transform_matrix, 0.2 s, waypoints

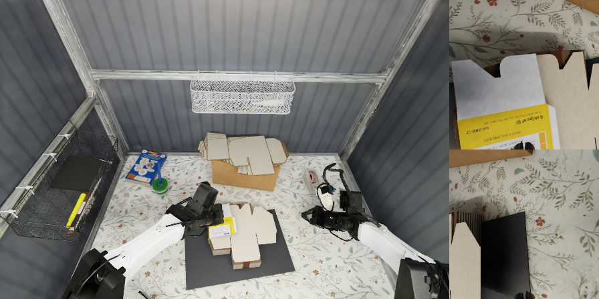R 341 -225 108, 48 56 -68, 6 -79 -61, 0. L 311 107 136, 48 -34 -81, 1 -92 39, 0. Camera -84 62 902, 69 3 -72, 4 -100 0
right matrix: 0.876 0.063 0.478 0.341 -0.250 -0.789 0.561 -0.225 0.413 -0.611 -0.675 0.108; gripper: 0.000
left matrix: 0.879 0.014 0.476 0.311 0.198 -0.920 -0.337 0.107 0.433 0.391 -0.812 0.136; gripper: 0.000

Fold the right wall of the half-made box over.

right matrix: 0.951 0.030 0.308 0.325 -0.213 -0.660 0.720 -0.190 0.225 -0.750 -0.622 0.113
left matrix: 0.894 0.049 0.445 0.306 0.217 -0.917 -0.335 0.106 0.391 0.396 -0.831 0.136
